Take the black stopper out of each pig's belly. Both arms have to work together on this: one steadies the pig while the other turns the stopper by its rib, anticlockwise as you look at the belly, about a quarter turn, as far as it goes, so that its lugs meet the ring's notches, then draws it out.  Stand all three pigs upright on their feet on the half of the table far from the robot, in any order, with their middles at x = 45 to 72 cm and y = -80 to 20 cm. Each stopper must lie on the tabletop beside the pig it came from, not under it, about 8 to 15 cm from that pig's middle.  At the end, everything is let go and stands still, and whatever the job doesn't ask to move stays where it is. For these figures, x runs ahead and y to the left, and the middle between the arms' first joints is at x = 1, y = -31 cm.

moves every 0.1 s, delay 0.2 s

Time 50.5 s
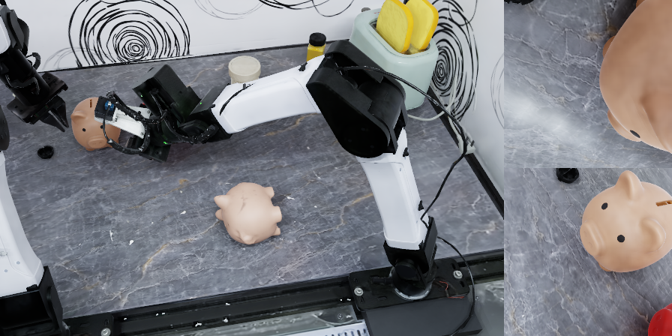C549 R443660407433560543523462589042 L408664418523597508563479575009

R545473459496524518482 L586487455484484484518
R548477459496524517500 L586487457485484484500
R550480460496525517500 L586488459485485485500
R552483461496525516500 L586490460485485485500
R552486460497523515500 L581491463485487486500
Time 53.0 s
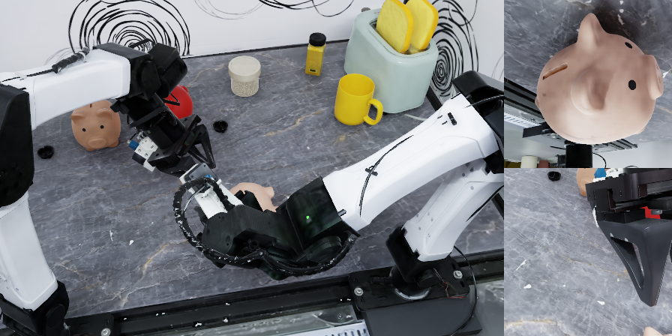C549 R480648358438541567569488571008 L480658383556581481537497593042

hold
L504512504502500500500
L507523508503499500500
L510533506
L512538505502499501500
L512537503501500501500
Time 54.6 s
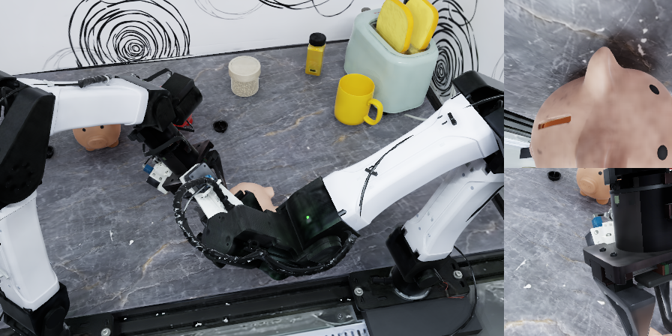C549 R480648358438541567569488571008 L485671380556580480537498593042

L500506503
L500502502
hold
hold
hold
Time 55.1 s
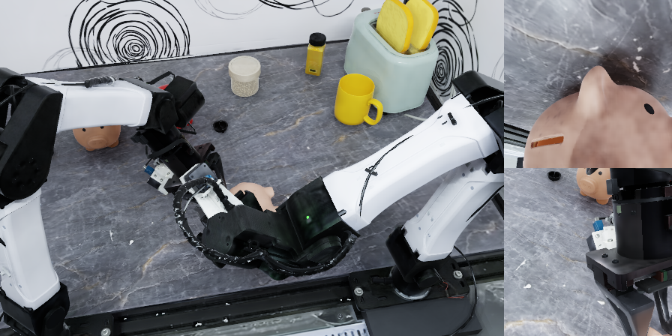C549 R480648358438541567569488571008 L485674381554582480537498593042

hold
L500500499499500500460
L500500499499500500460
L500500499499500500480
L500500499499500500483
L500500499499500500483
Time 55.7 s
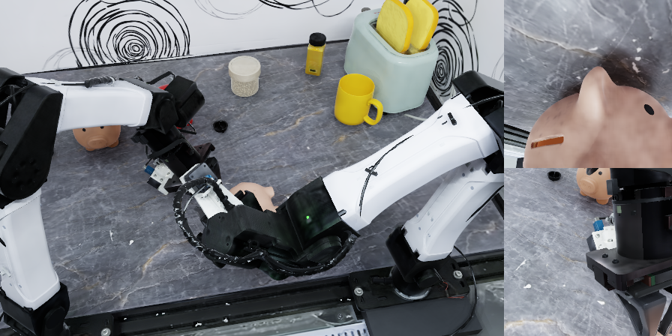C549 R480648358438541567569488571008 L485674381554582480537498593018

L500500500499500500483
L501493499502505499490
L501487499505509498490
L494480503515517493490
L489473507524524488490
R498500501498501505500 L482472509531530483490
R496499503497502510500 L475470509535533479490
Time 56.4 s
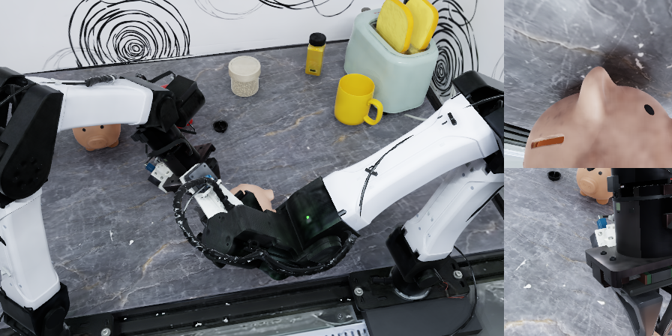C549 R480648358438541567569488571008 L484673381553582479545494589018

R498505506496504513500 L473474506536536477490
R499509508496505514500 L475477504537538476490
R501512509496507515500 L476479503536538474490
R501513511496508515500 L476479502536538473490
R502516513497509514500 L476479504534535473490
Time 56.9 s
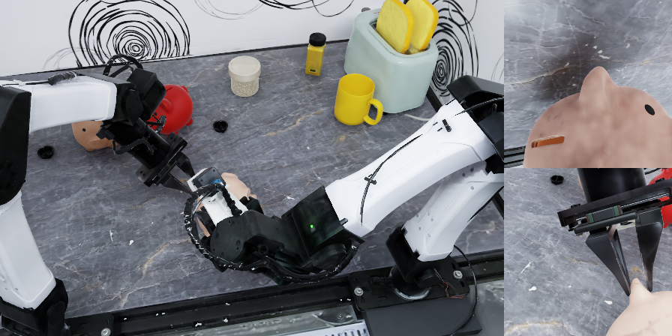C549 R480652358436538566570495571008 L473669384563577485567456560018

R503519514498509512500 L476482505532532474490
R504519514499508510500 L480486508526526477490
R505516513499507508500 L483485512523521479490
R504511511500507506500 L489483512519515483490
R503508510500506504500 L493483509514510486490
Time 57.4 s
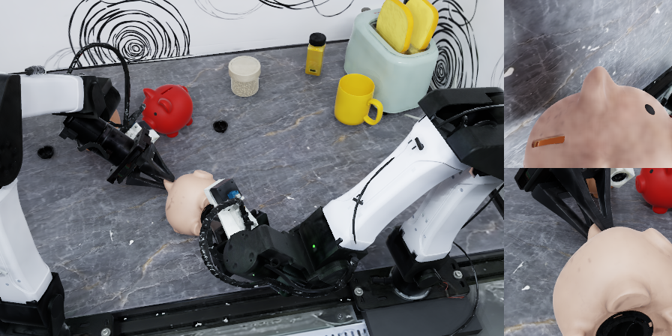C549 R483661360435534569574505567008 L461668387575564483566427518018

R502505509501505503500 L498484505510506489490
R502503508501505502500 L501485502506503491490
R502502508501505501500 L502486502504501492490
R502502508501504501500 L502487503503500493490
R502502507501504500500 L502487504503499494490
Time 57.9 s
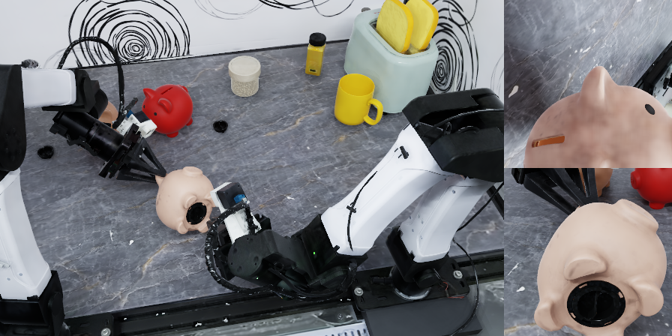C549 R483664361435531570575508566008 L457667389578560482561421502018

R502502507501504500500 L502487504502499494490
R502502506501503499500 L502489503502499495490
R501501504 L501491502502499496490
R500500502 L501495501
L500497500
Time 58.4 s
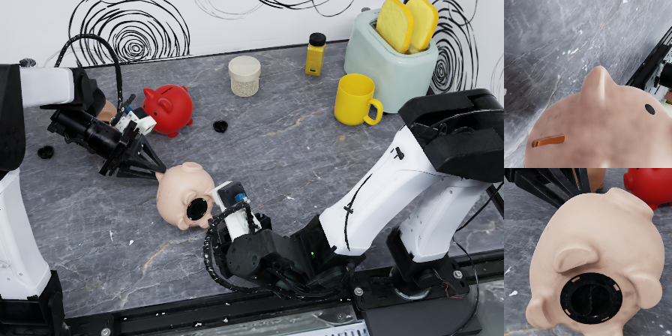C549 R484664363437531572577508564008 L458665390581556483557418500018

L500498500
hold
hold
R494500503499499500500
R490501505499497500500
R486502508498497500500
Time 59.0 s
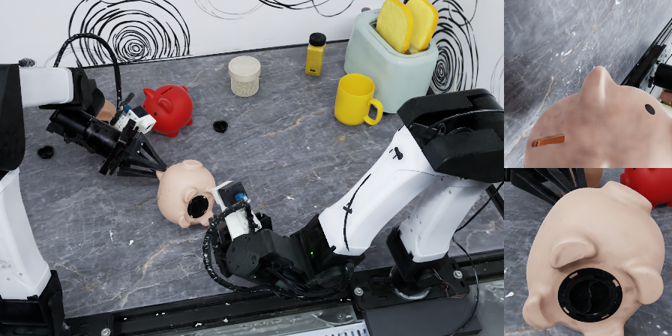C549 R484664363438531572577508563008 L458664390582555484556417500018

R483501508498496500500
R483500507498496500500
R484500506498496500500
R486500503498496500500
R488500501498496500500
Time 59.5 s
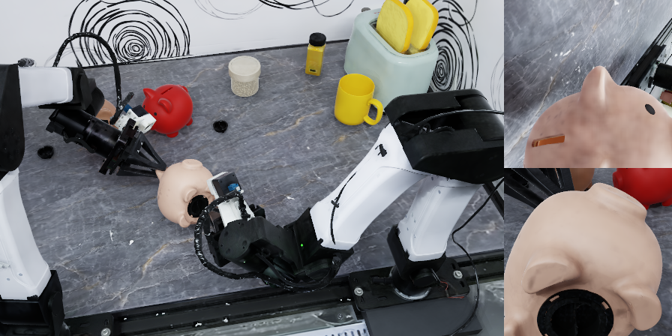C549 R481666369440532573579508561008 L458664390582555484556417500018

R490499499499496500500
R491499498499496500500
R492499497499496500500
R493499497499496501500
R493498496499497501500
